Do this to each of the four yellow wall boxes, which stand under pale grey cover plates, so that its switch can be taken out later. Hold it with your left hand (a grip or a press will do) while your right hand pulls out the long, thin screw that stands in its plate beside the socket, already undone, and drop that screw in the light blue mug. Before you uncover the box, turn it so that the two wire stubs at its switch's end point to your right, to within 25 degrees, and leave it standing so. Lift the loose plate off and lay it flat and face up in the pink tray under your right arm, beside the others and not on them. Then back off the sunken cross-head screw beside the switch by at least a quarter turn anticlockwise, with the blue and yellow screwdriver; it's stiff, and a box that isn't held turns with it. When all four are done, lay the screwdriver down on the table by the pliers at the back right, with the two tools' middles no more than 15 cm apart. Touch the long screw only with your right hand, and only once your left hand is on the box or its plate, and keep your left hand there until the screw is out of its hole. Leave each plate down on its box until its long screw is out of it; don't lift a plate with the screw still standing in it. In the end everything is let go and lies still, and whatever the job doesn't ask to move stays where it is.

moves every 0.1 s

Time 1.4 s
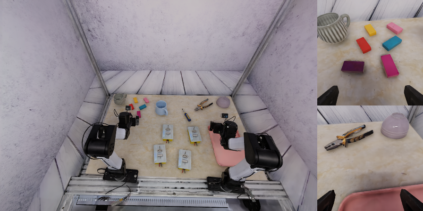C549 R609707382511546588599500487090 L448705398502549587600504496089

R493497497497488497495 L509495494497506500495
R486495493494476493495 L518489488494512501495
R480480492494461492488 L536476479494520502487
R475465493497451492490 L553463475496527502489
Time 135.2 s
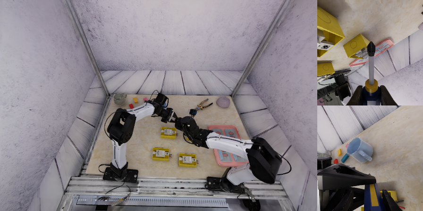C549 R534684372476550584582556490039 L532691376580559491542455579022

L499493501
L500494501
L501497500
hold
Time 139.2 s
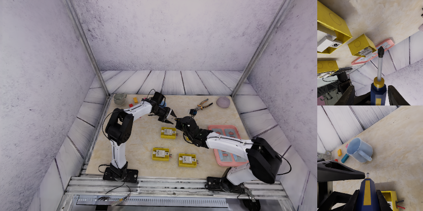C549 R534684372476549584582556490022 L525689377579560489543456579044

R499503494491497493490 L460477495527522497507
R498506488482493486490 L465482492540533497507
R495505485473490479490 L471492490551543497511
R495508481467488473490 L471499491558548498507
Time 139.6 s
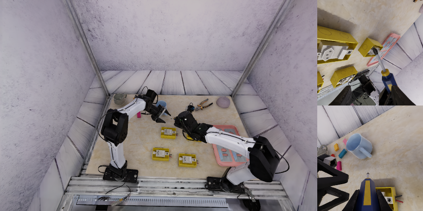C549 R531679373478561576587547488022 L515686377577562488560434545055

R500518477464488470490 L472504492562550498511
R506527473462489468490 L473507492564551498507
R511531469462490468490 L477512490565551498511
R512529469463491468490 L481516491564552497507
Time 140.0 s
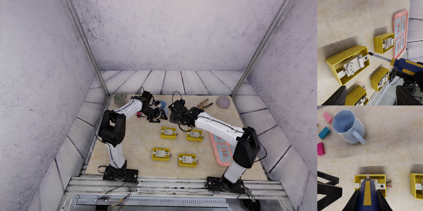C549 R527680372490584554597520487022 L508690375574566488562426474068

R510522474470493475490 L486519493564552495511
R507516479477494481490 L490519496565553494507
R509512480484496487490 L494521495564552493510
R509508482488497491490 L497521495562552493507
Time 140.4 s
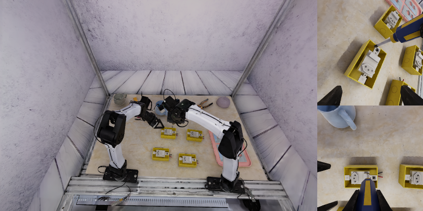C549 R527683371501592538599503489022 L505698371572568488530454417081

R508507483491498494490 L499518495554545494508
R506506486493499495490 L499515496546538495505
R504506489494499496490 L499512495531526496500
R503505490495499497490 L499510494519517497500
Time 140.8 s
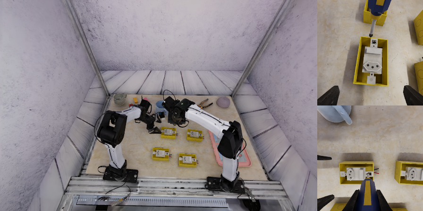C549 R528684369504594535599500490022 L505703370572569490497489401087

R502505492496499498490 L499506495511510498500
R501503494 L499504495506506499500
R501502496 L499503495504504499500
R501501498 L499503494502502499500
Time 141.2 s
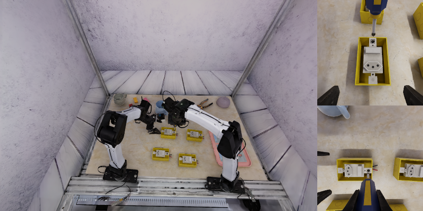C549 R529684367505595532600498491022 L505704370572569490491495401087

L499503494
L499503494
L499500496
L500498499
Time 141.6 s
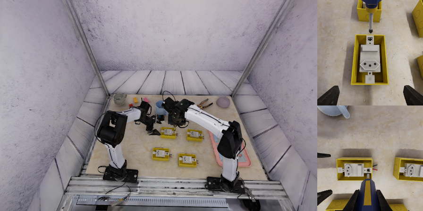C549 R529684367505595532600498491022 L504706369571569489490495401087

L501496500
L501496499
L501496499
L500497500
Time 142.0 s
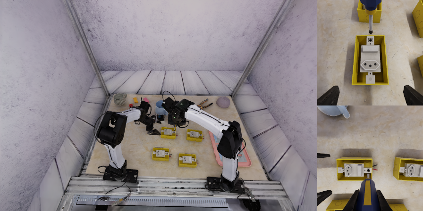C549 R529684367505595532600498491022 L504705369572569490490497401087

hold
hold
hold
hold
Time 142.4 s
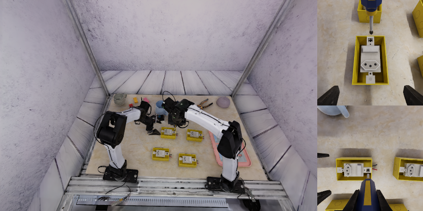C549 R529685366505595531600498491022 L504705369572569490490497401087

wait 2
R499502502 L507506503501499501500
R498504503501500501490 L512513507502498502500
R499507502 L515522506502499503500
R500509501 L515532504501499504500
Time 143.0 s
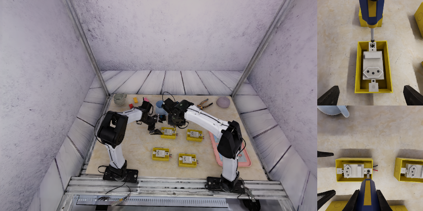C549 R529687367505595531600498491022 L508706370573568491488500401087

R500505501 L508537500498498505500
R499499502 L502536497496498505500
R499495503 L499525499498498505500
R499495502 L499517502499498504500
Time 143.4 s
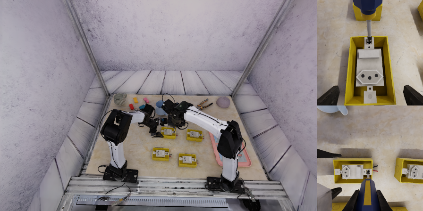C549 R529688367505595531600498491022 L510712368571569489488498401087

R500495501 L499513502499498504500
R500495501 L499513502499498504500
R500496501 L498513501499498504500
R500496501 L498513501499498504500
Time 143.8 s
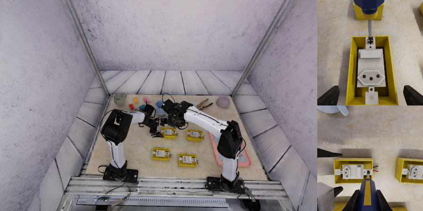C549 R528688367505595532600498491022 L510713369571570490488498401087

R500496501 L498511500498498503500
R500496501 L498508500499498502500
R500496501 L499504500499499501465
R500496501 L500501500500500501465
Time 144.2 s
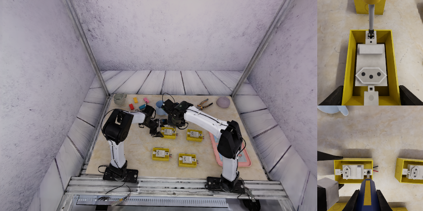C549 R528688367505595532600498491022 L509716368569571490490496401070

R500496500 L500499500500500500481
R500497500 L501499500500500500486
L501499500500500500486
L500499500500500500486
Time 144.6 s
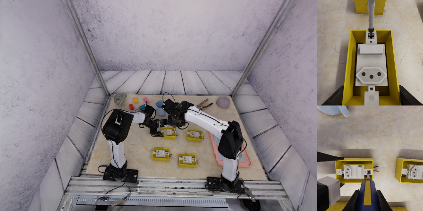C549 R528687367504595532600499491022 L509716368569571491490496401067

L500499500
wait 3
R500503501
R501505502
R500508501
R500511500
R501514499
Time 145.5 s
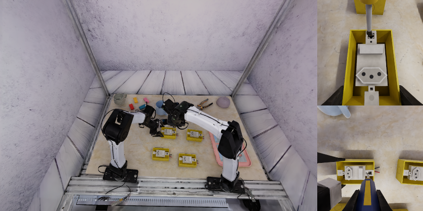C549 R528688367504594533600499491022 L509716368569571491490496401067

R501515499
R501514498
R501514498499499498490
R502512498
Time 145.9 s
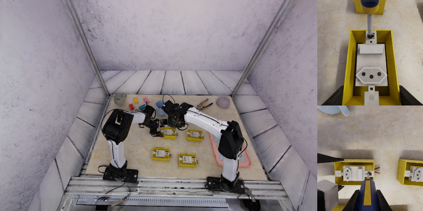C549 R528690367503594533600499491022 L509716368569571491490496401067

R502512498
R502512499
R502512499
R502511499
R502511499
R502511499
R502511499
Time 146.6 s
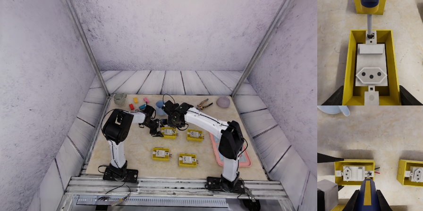C549 R528690367503594533600500492022 L509716368569571491490496401067

R504506497497501497490
R505500496497501496490
R503495497497500497490
R502490499498501498490
R500492501
R500497501
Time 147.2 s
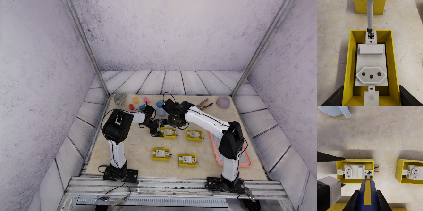C549 R528687367503594533600500492022 L509716368569571490490496401067

R501502499
R501502500
R500502500
R500502501
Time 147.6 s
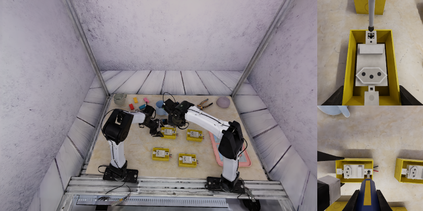C549 R528687367504594533600499492022 L509716368569571490490496401067

R500503501
R501503500
hold
hold
